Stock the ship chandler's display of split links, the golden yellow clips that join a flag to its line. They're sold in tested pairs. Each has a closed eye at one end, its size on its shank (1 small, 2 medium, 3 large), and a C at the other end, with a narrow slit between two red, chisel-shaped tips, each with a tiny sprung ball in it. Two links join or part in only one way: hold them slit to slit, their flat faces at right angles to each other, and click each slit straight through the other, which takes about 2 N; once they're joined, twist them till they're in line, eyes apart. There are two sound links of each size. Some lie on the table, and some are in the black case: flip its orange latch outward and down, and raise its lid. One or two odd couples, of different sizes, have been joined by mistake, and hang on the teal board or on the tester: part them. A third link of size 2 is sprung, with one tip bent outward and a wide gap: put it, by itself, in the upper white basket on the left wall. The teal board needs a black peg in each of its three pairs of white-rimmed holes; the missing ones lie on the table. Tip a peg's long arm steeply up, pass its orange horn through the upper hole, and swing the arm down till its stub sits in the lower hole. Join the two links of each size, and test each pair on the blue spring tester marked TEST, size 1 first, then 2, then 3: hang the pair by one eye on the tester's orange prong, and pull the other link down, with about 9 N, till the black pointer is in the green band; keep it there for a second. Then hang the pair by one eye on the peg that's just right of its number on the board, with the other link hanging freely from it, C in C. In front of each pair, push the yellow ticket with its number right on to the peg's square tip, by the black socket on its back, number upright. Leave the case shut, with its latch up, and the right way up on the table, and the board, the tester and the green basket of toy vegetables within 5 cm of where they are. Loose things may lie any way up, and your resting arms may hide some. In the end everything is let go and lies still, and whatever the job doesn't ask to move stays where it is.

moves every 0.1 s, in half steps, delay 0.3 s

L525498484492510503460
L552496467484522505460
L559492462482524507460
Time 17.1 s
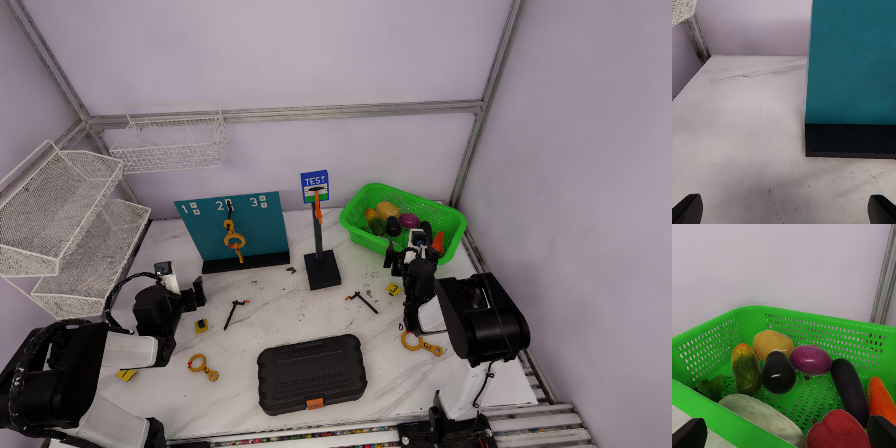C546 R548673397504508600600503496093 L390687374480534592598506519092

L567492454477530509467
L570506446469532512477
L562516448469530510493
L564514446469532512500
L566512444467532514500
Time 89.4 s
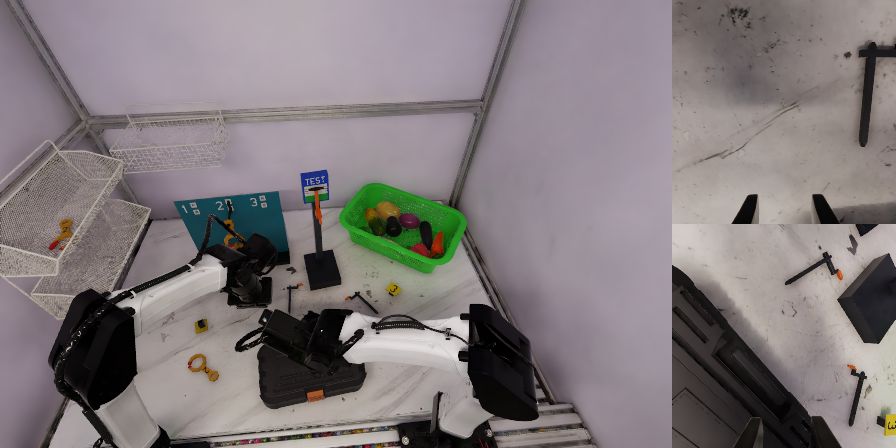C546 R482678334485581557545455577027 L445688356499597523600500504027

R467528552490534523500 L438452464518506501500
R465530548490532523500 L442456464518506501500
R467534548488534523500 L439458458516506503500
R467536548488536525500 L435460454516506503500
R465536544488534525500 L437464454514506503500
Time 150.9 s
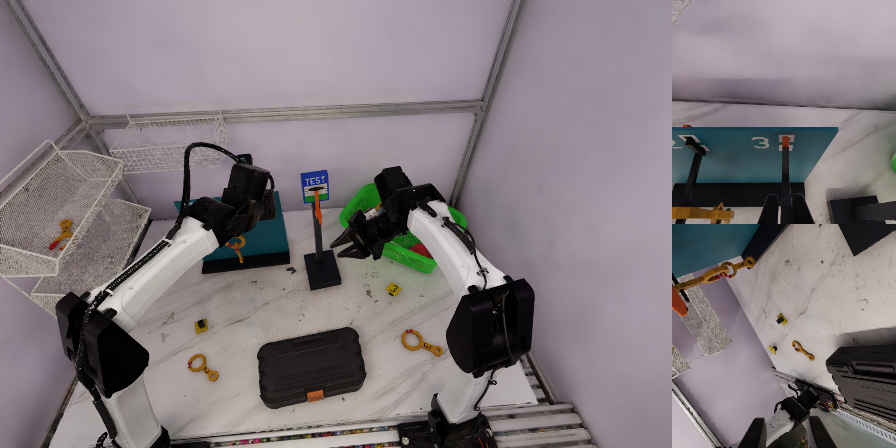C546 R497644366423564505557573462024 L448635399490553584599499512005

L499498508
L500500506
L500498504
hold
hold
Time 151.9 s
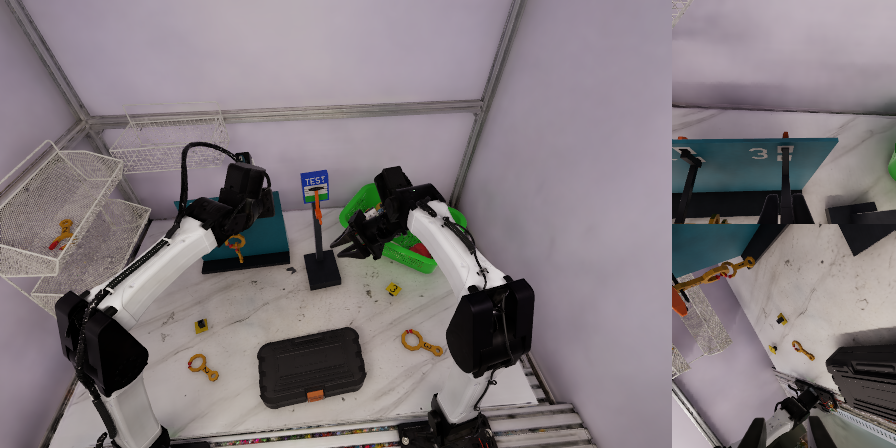C546 R497644366423564505557573462024 L448635401493552585599498510005

L514506493515492509495
L513508489523492510495
L507508488528492508495
L505508486530496506495
L505508486532498506495
L505508488532498508495
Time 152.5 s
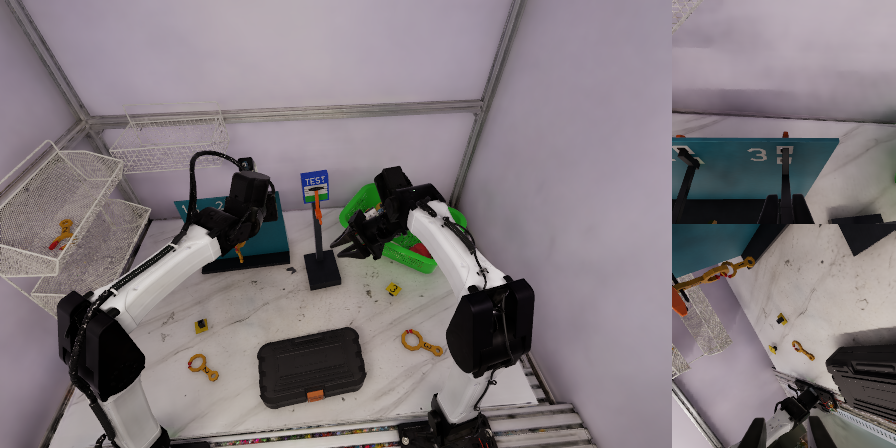C546 R497644366423564505557573462024 L449637401489544589599499513005

L505508490532498508495
L505510490532498508495
L505510490532498508495
L505510490532498508495
L505512490532498508495
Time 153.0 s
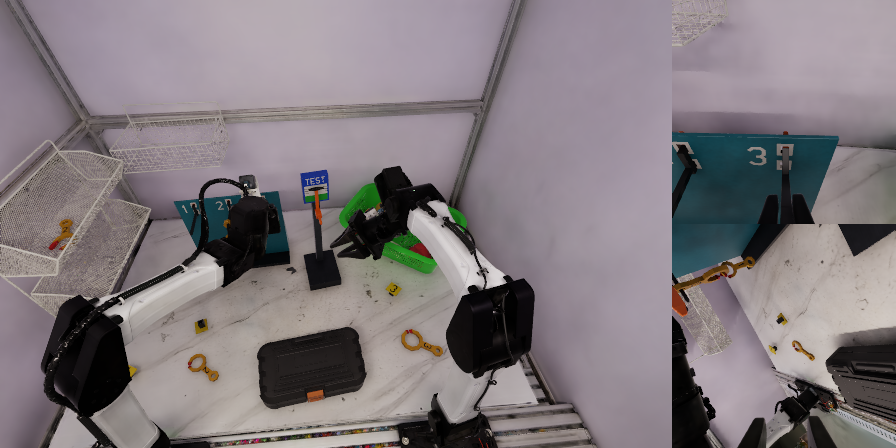C546 R497644366423564505557573462024 L449640400487525596599498513005

L506512494534498508495
L508512497536498506495
L508508499530498506495
L504508498526498506495
L502508498526498506495
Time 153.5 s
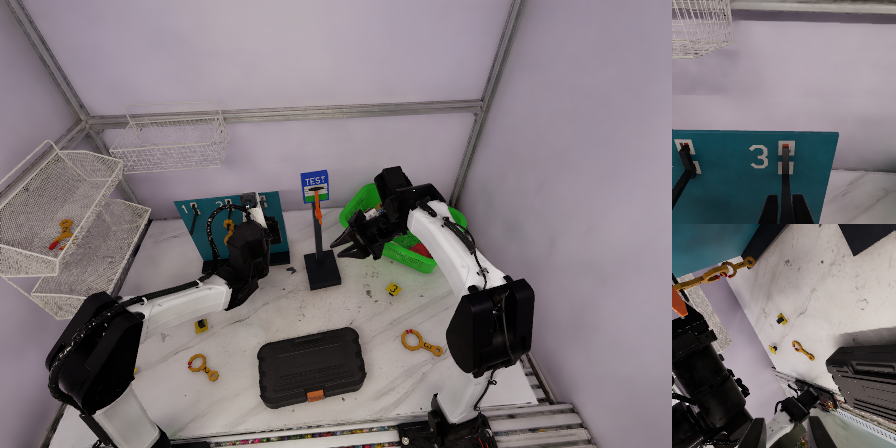C546 R497644366423564505557573462024 L449643399487504599599499513005

L500508498526496504495
L502504498520498503495
L504500496512498501495
L504498496506500500495
L504498498
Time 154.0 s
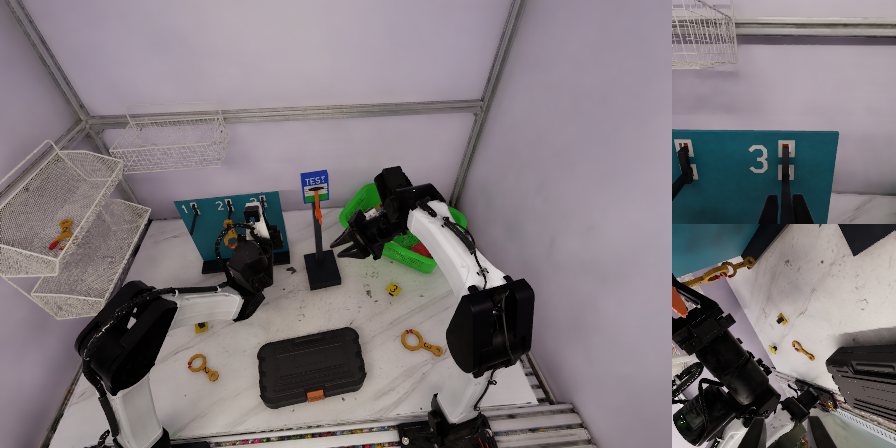C546 R497644366423564505557573462024 L449646399487488598599500514005

L504502498
L504502498
L504502498
hold
hold
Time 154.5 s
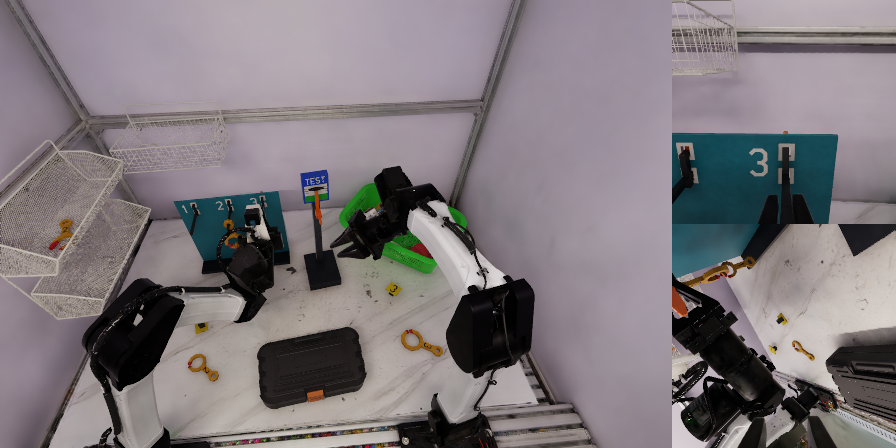C546 R497644366423564505557573462024 L449646399487484598599501514005

hold
hold
R521504487512500493500 L500502500500498500515
R542510477525498488500 L500502500500498500515
R552508467533498484500 L508502472498502502512
R554488471543498485500 L520508445496506504500
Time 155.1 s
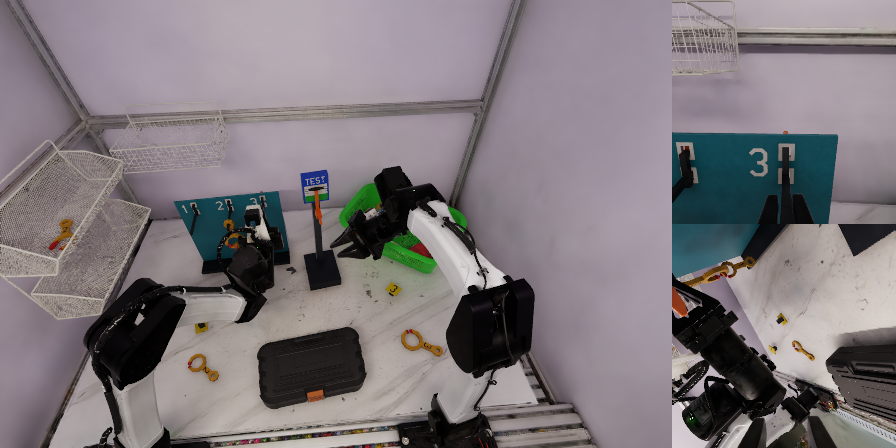C546 R497645366423564505558572462024 L449646399486483598599500514006

R547480479545496487500 L529508422494510506500
R533484490535496490500 L530494414491516507500
R520490501522498493500 L526484415491522511500
R510490507516498497500 L523496423483526517500
R506490506512498499500 L531518432474532524500
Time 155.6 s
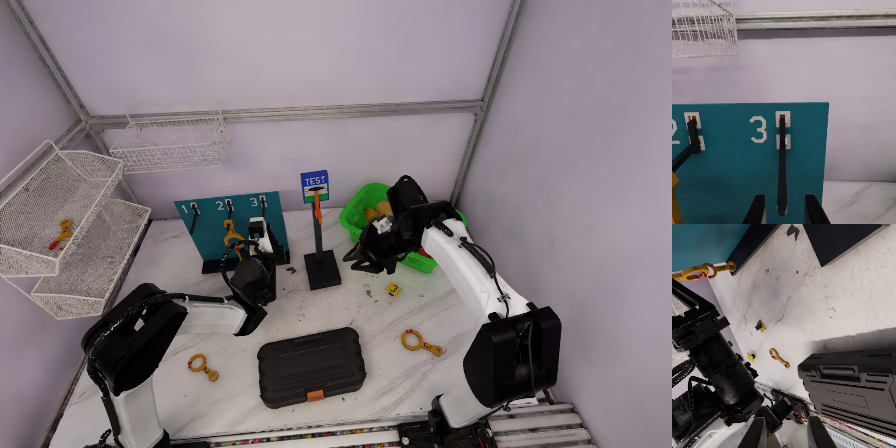C546 R505648360429569513564571472024 L451651391488487598599503513019

R506488504510498499500 L540536434468536530500
R506488502508500501500 L544548435464540534500
R504488502508500501500 L546556433462542536500
R504488500506500500500 L545560431460542535500
R502490498 L543564429460542535500
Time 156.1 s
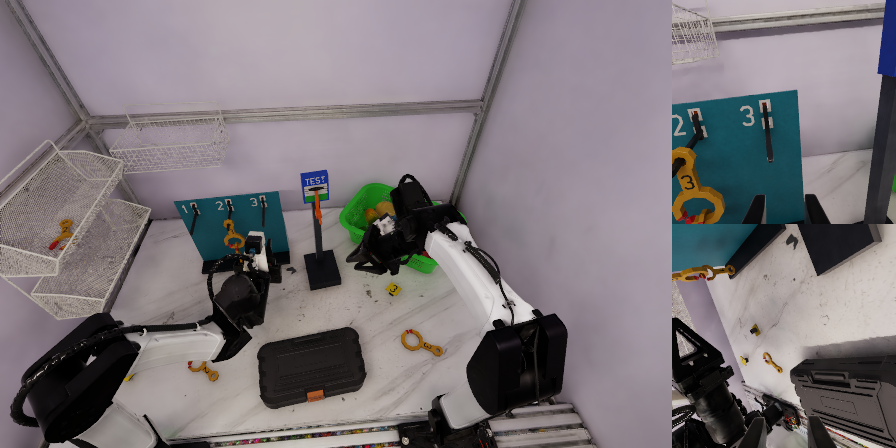C546 R506648360430570516566571477024 L454649376502495600599512498019

R500494500 L541568425458542535500
R500498500 L539570422457540537500
L537570420455540537500
L535570418455540537500
L533560418458538535500
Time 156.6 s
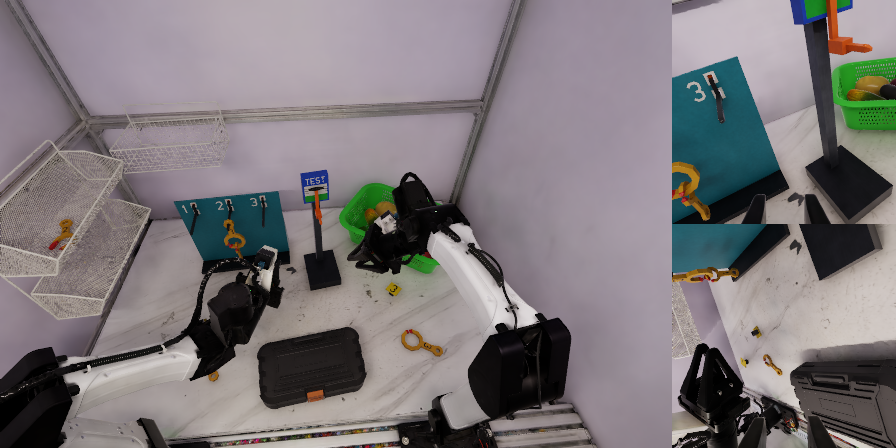C546 R507647360430569518566572479024 L461654364523515596593526473019

L533548418460538531500
L531540418460536529500
L527538418460536529500
L526538415458534529500
L524538413458534529500
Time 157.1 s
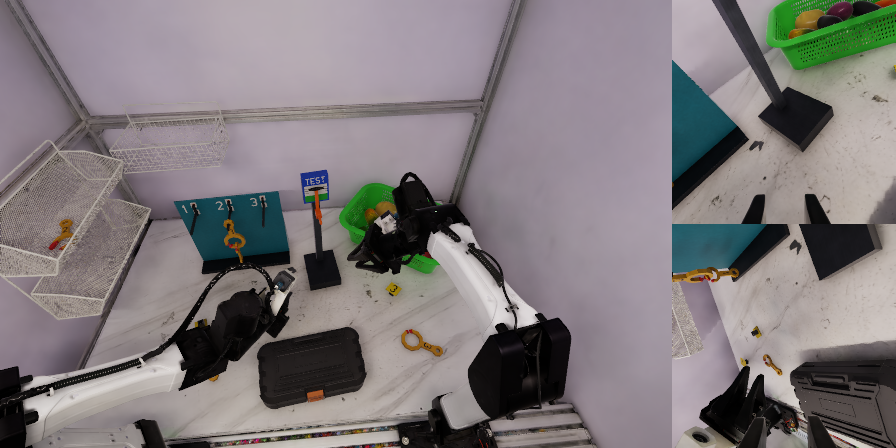C546 R507647360430569518566572479024 L468665350538543582577534447019

L524542411458532531500
L522548409456532533500
L518554407454530535500
L514550407454528535500
L512546407454526535500
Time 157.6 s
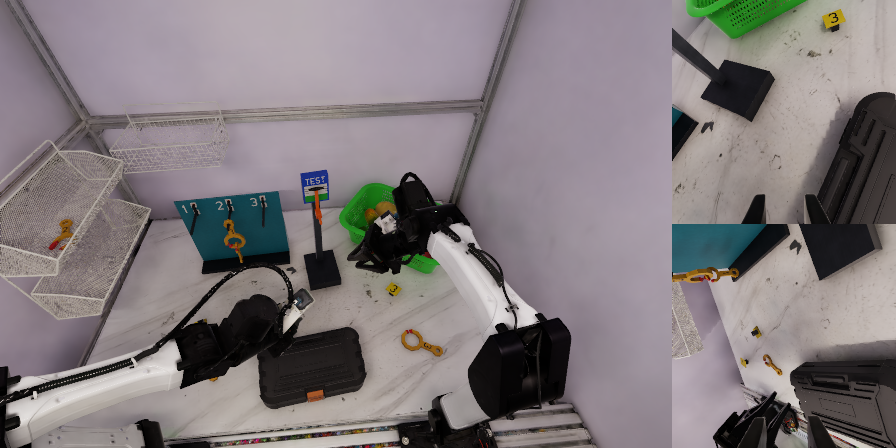C546 R507647360430569518566572479024 L475670337544565562559532426019

L510544406454524535500
L508544404454522535500
L504542408456520535500
L498536416458516533500
L493528427462512530500
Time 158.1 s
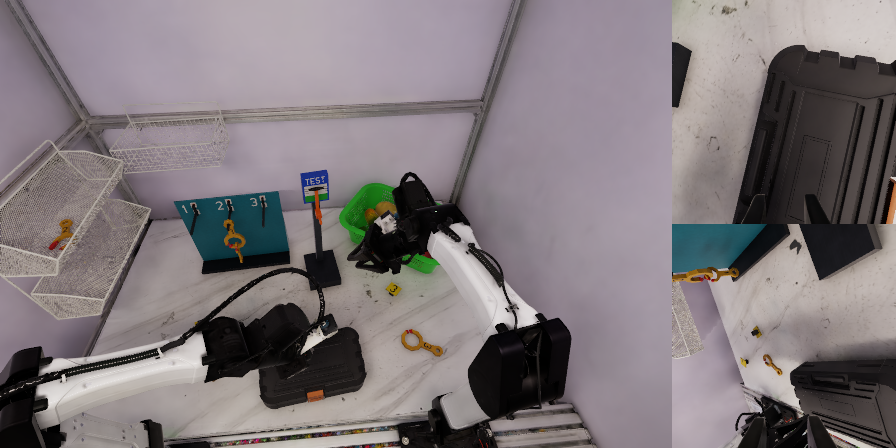C546 R507647360430569518566572479024 L482677322539584538537523410019

L486518445472506522500
L483514451475504520500
L483510455477504519500
L489510457479504519500
L487508459479504517500
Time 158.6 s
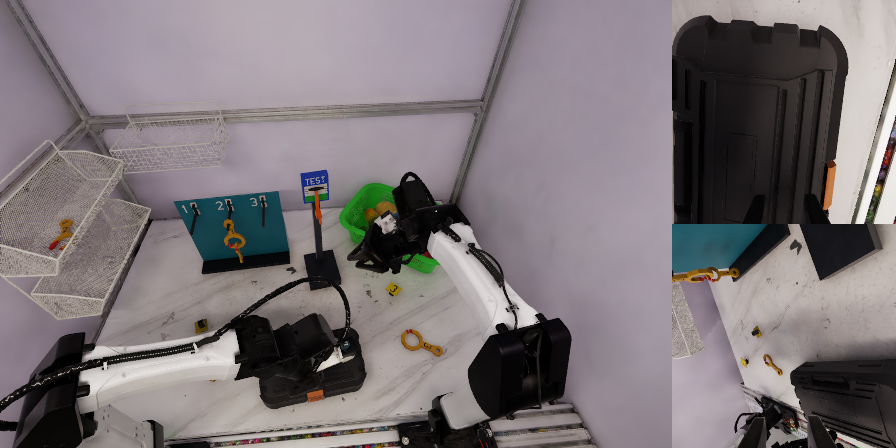C546 R507647360430569518566572479024 L485683312529594519525512404019

L485508459481502517500
L485506461481502517500
L486506463481502517500
L484506465483502517500
L482504471485500515500
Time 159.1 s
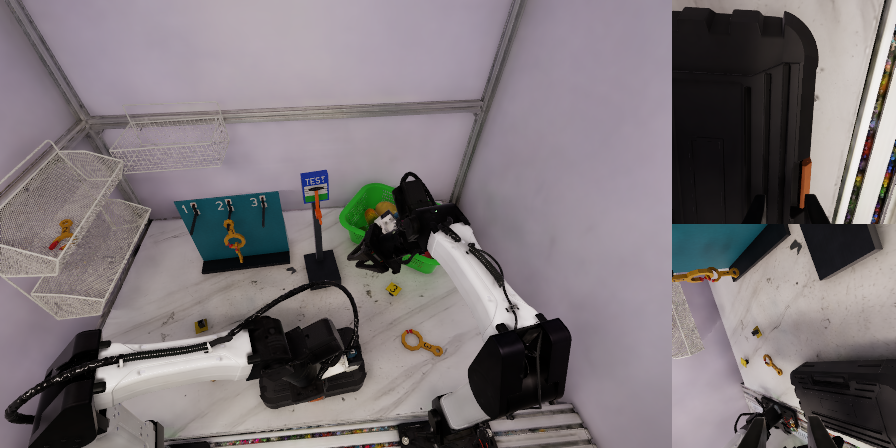C546 R507647360430569518566572479024 L486685308524596512521507402019

L478502472487500513500
L477498476487498511500
L479498479489498509500
L479498481489498509500
L481498481489498509500
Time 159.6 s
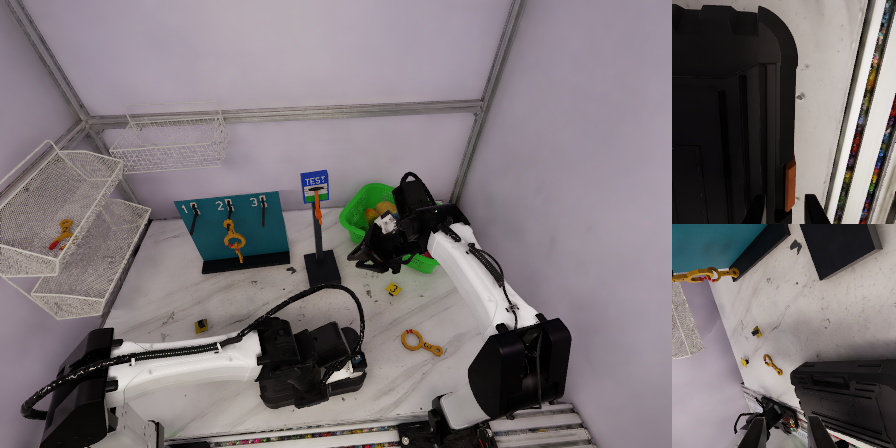C546 R507647360430569518566572479024 L487686306520598508519504402019

L481498483491498509500
L485498487493498508500
L487502491496498506500
L492502495
hold
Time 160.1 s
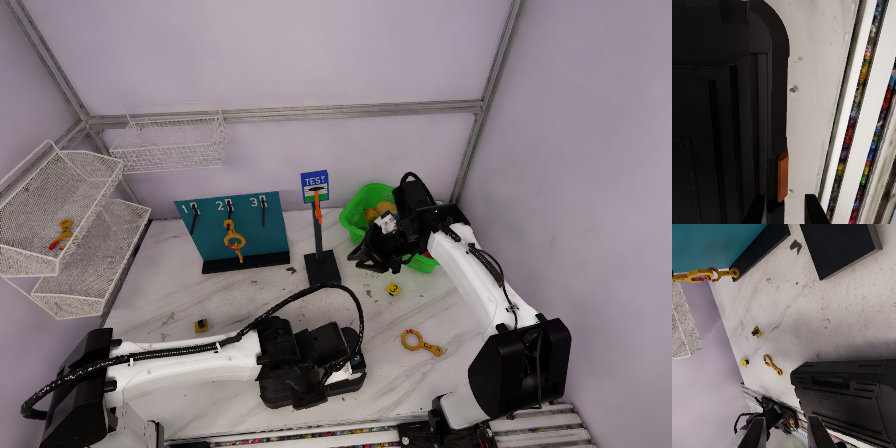C546 R507647360430569518566572479024 L486685304518598505519501402019

hold
hold
hold
L498516504
L493532508500502500500
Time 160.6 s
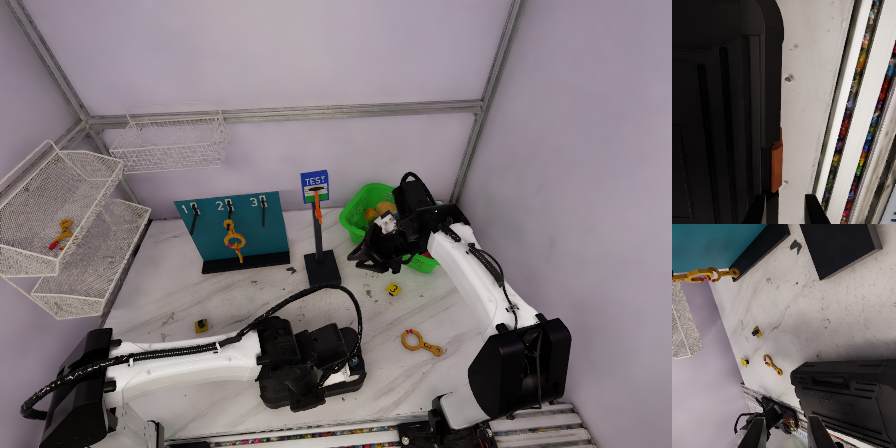C546 R507647360430569518566572479024 L485686303516599503520500402019

L493542508
L490548505500504500500
L496544506
L497540508
L501528508
L499520508
L500516496
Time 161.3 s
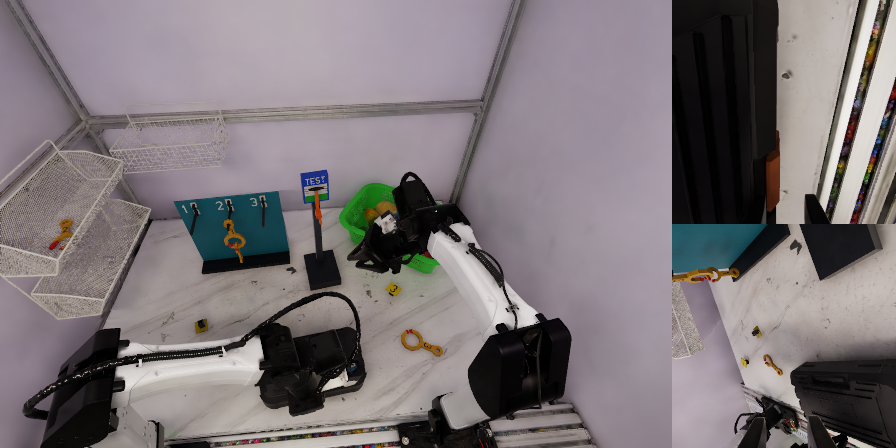C546 R507647360430569518566572479024 L484691302516599503519500402019

L501518482502504500500
L500526470
L500530462
L500536462
L500538466
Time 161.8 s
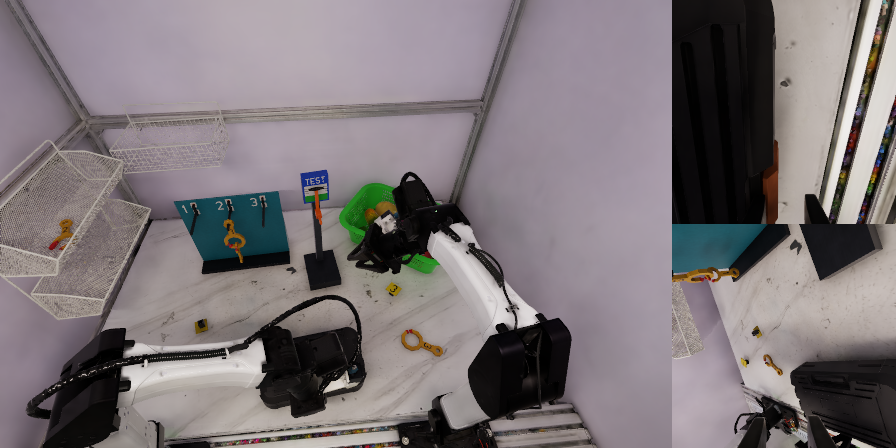C546 R507647360430569518566572479024 L485693301517598503518500402019

L499532480
L497524492
L496484502
L494448504
L494438504504486504500
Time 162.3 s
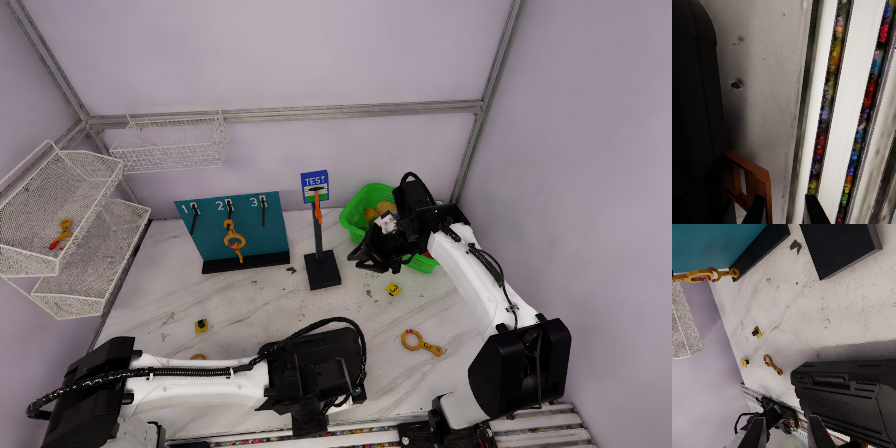C546 R507647360430569518566572479024 L486697294517599503516500401019

L496434506508478505500
L488458507511464509500
L481480511513456513500
L481492515517448515500
L483500517519444513500
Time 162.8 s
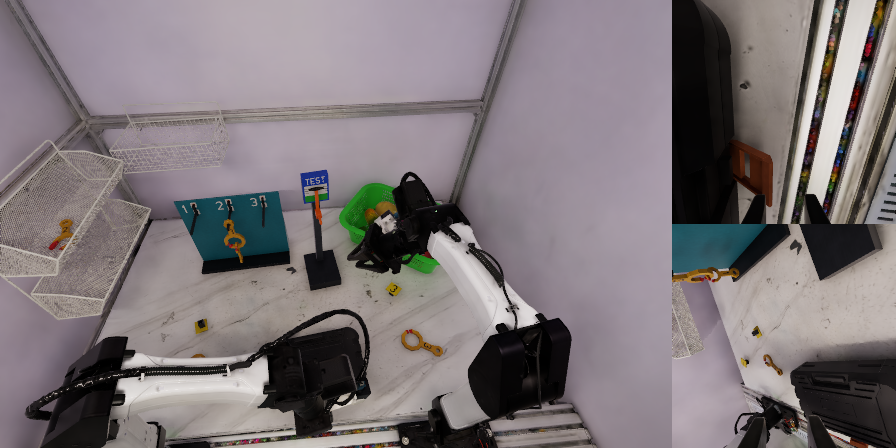C546 R507647360430569518566572479024 L488691294516599503520500402019

L485506519521442513500
L483506521523442512500
L484504523525442510500
L486502523530442508500
L486500523532444506500
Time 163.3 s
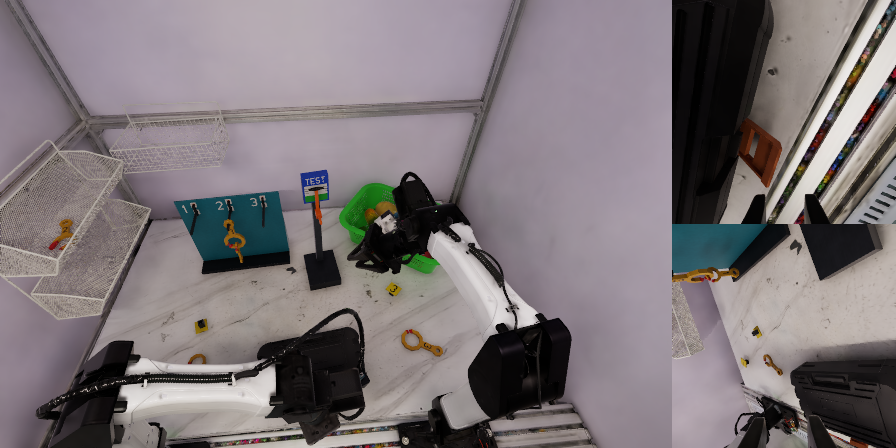C546 R507647360430569518566572479024 L487689293508599513546508411019

L484500523534444504500
L482500525534444500500
L482500527536444498500
L482500527538446496500
L484498527540448497500
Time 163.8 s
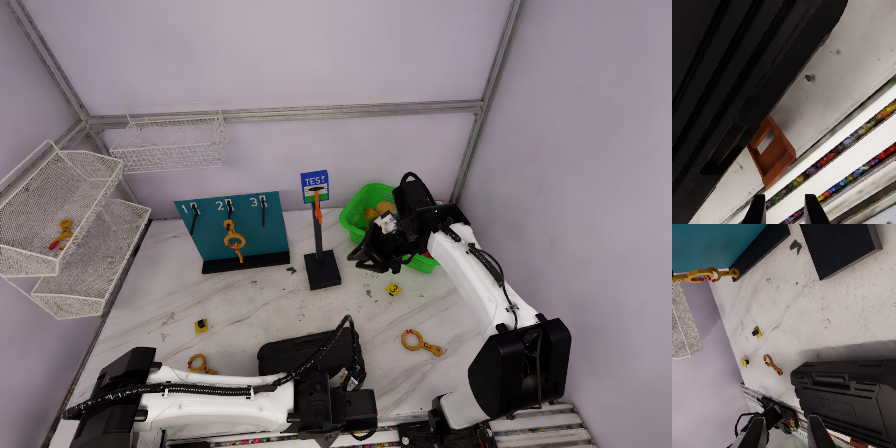C546 R507647360430569518566572479024 L488690294498596528573520435019

L484498527540450495500
L482496527543452491500
L480494527545454489500
L480494527545454487500
L480494529547456487500
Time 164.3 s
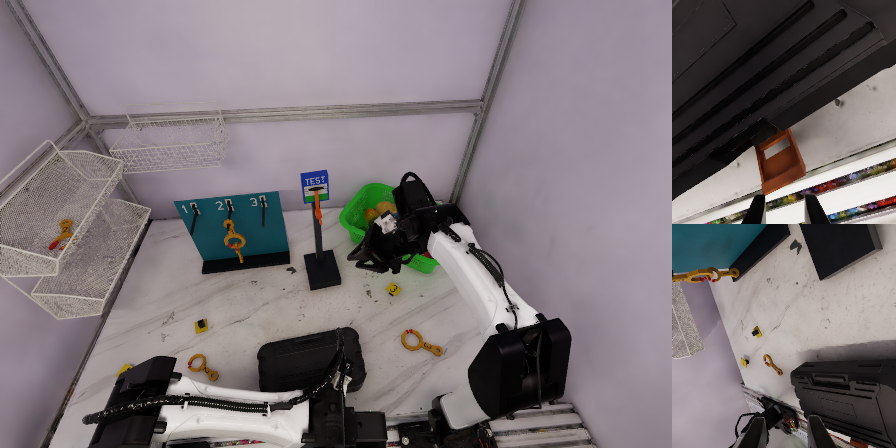C546 R507647360430569518566572479024 L488691295492591540589525461019

L482494529547458483500
L484490529547462481500
L484490529547464479500
L482490529550466477500
L480492529550468477500
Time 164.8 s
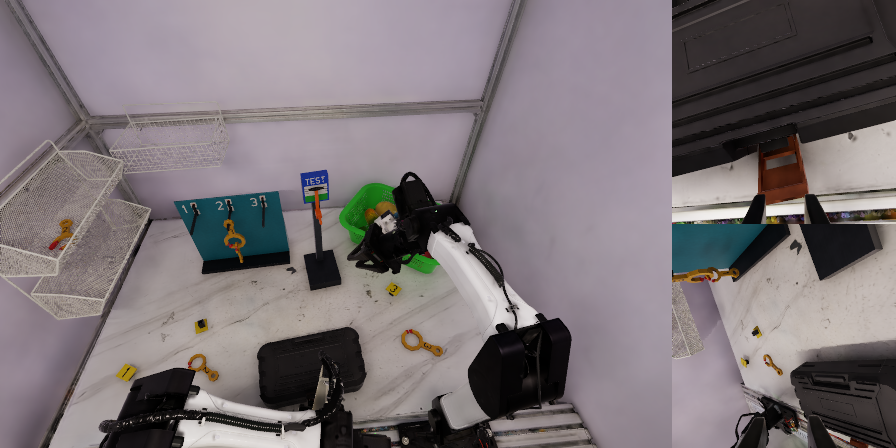C546 R507647360430569518566572479024 L488693296488582557598518495019

L478490525539478487500
L474492522528488498500
L472492522520494505500
L471494520517498511500
L471496518515502515500
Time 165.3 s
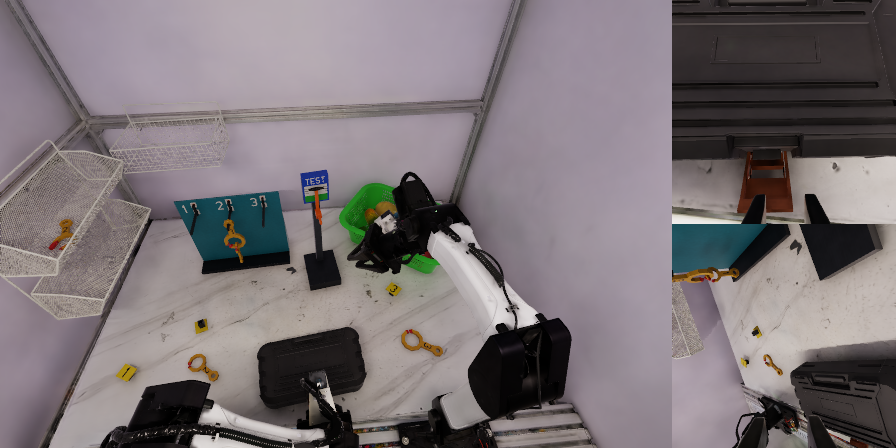C546 R507647360430569518566572479024 L490693298490571569599498517019

L471496518513502515500
L475496514511502515500
L485496509507502511500
L494498506504502506500
L496500504
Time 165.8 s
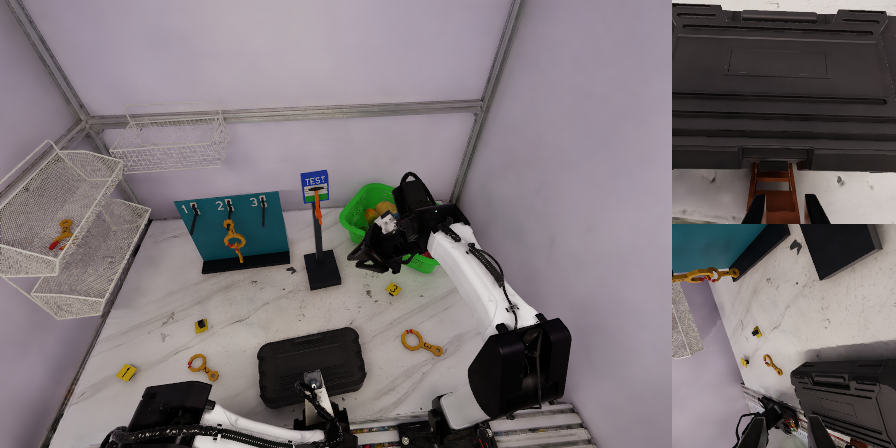C546 R507647360430569518566572479024 L488693299488568573598497519019

hold
hold
hold
hold
L502508506
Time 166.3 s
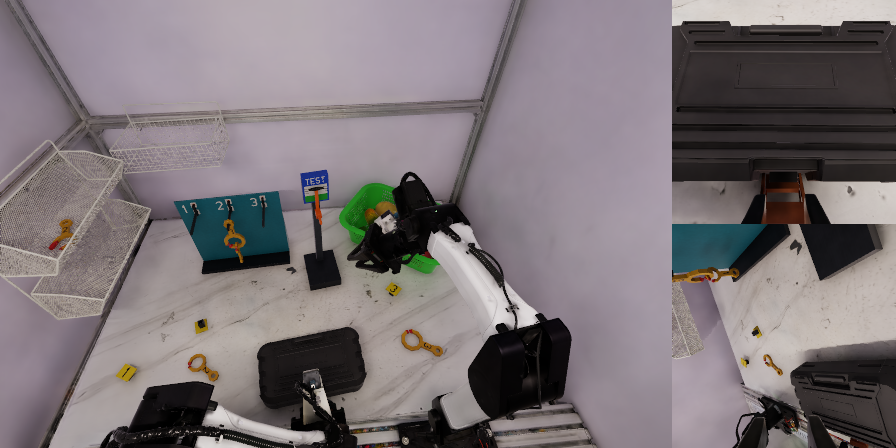C546 R507647360430569518566572479024 L486692300486565575598500518019

L499516512500498498500
L501516510
L505518512
L507518512
L507522512
L507522512
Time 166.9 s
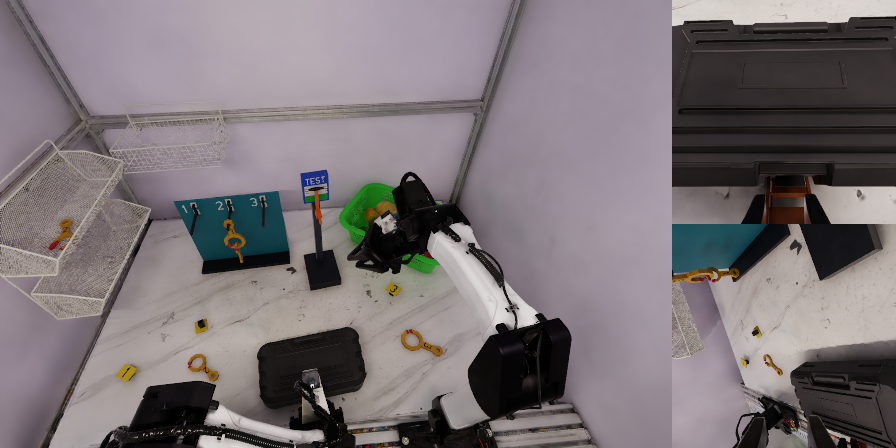C546 R507647360430569518566572479024 L485694301485565575598502518019

L509522513
L509522513
L509518511
L509512509
L510508507
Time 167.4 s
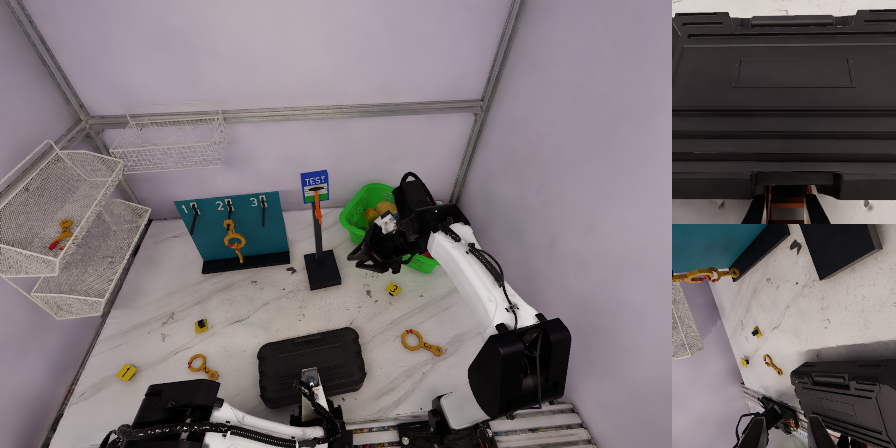C546 R507647360430569518566572479024 L485697303485565575598502518019

L508506507
L508506507
L508504505
L506504504
L506502502
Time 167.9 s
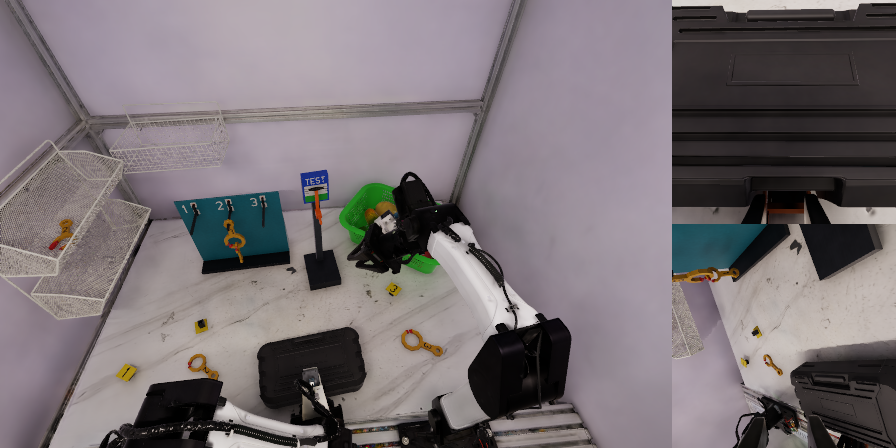C546 R507647360430569518566572479024 L485698303486565575598501518019

hold
hold
hold
L500498500500500502517
L500498500500500502517
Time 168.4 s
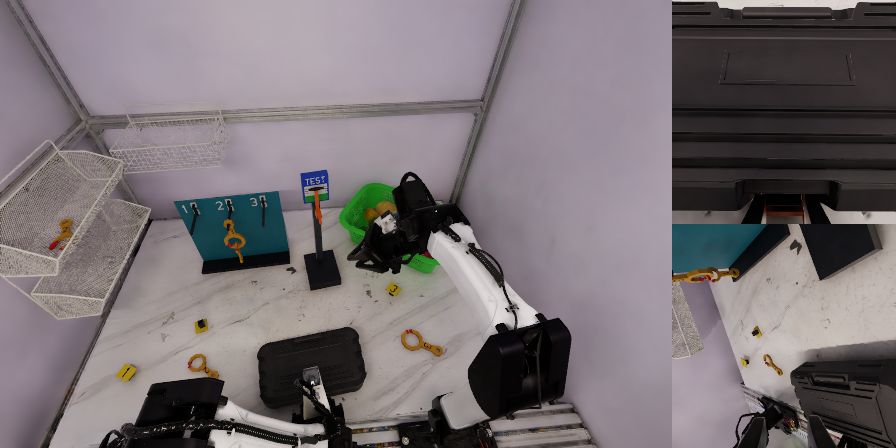C546 R507647360430569518566572479024 L486699304486565575598500518019

L500498500500500502510
hold
hold
hold
hold
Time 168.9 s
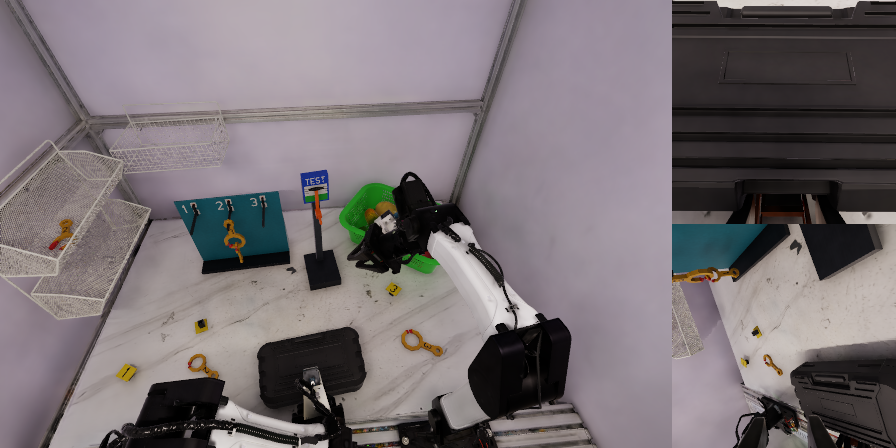C546 R507647360430569518566572479024 L486699304486565575598500518032

hold
L500480502494500500500
L500460504488500497500
L497444508474500494500
L495430512462502492500
L493422514457502489500
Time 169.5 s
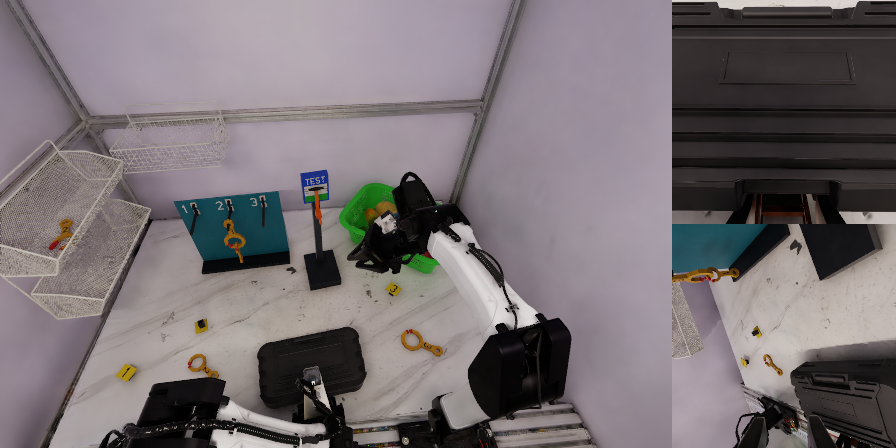C546 R507647360430569518566572479024 L486699304485565574598501519032

L493424514455502489500
L493430514453504489500
L491436513451506489500
L491438515451506489500
L491440515449506489500
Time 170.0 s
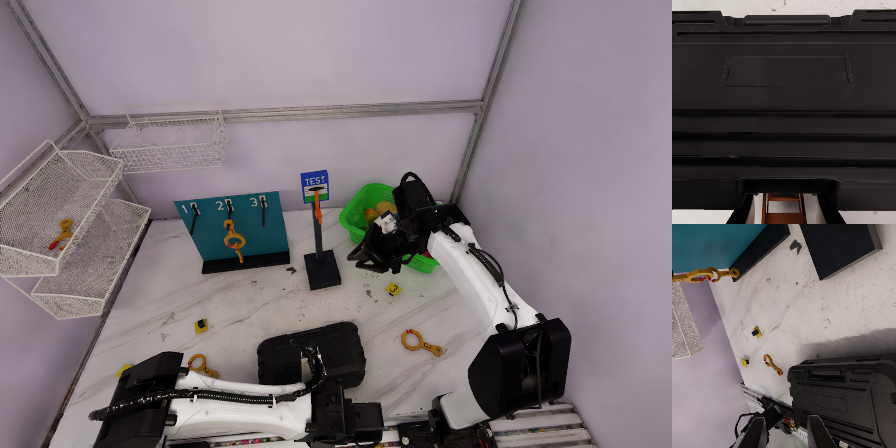C546 R507647360430569518566572479024 L486689307488581557598501520032

L491444515449508489500
L491446515449508487500
L491450517451508487500
L491452519453508487500
L491458521461508489500
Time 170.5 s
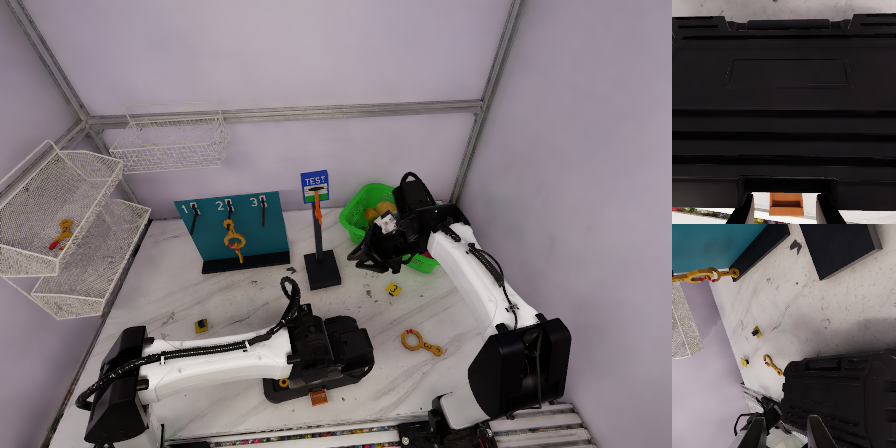C546 R507647360430569518566572479024 L485678314492595531598501521032

L491464521468508492500
L492468528480508495500
L492470534492506497500
L491472542502506498500
L491474550508504499500
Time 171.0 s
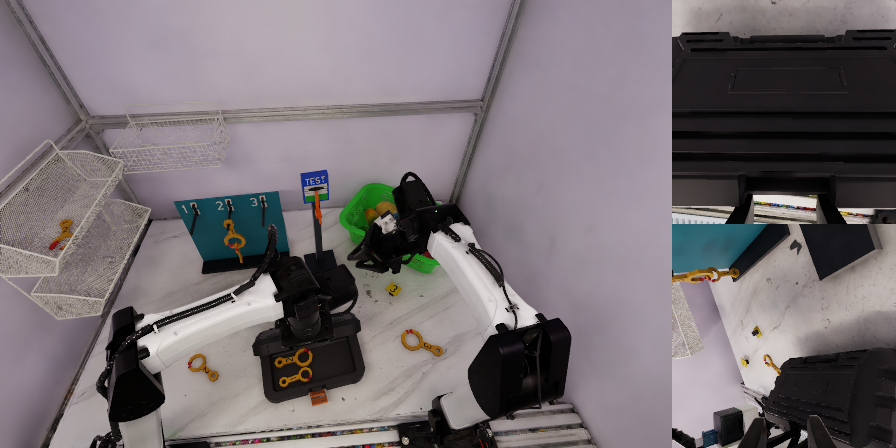C546 R507647360430569518566572479024 L482669323498600509598500520033

L490478557514504499500
L488480565518502501500
L489486569518502501500
L489488573518502501500
L491494570514502499500
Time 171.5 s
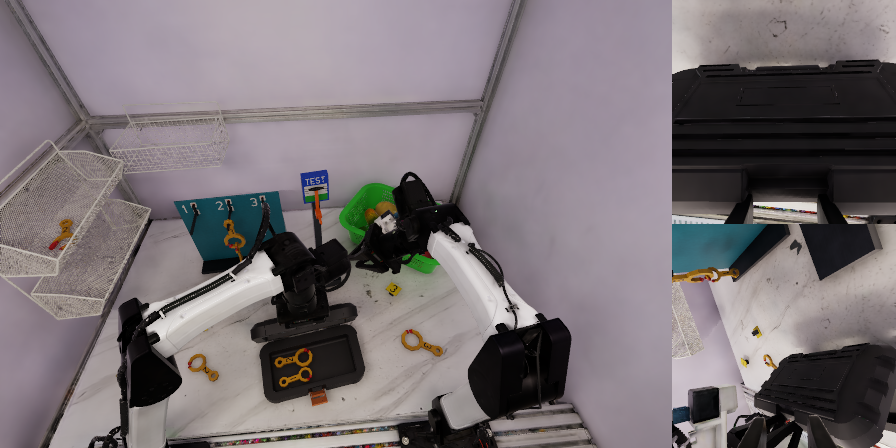C546 R507647360430569518566572479024 L480665332497600509598501519034

L494498562510502499500
L497502550508504499500
L502502534506504498500
L504504524
L505506522
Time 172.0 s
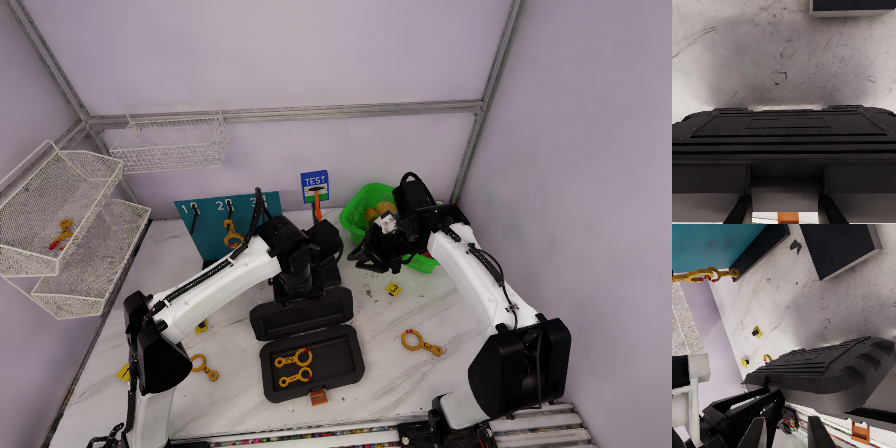C546 R507647360430569518566572479024 L477664345496599516598501519035

L504506524
L504506524
L505508522
L507508520
L507506516
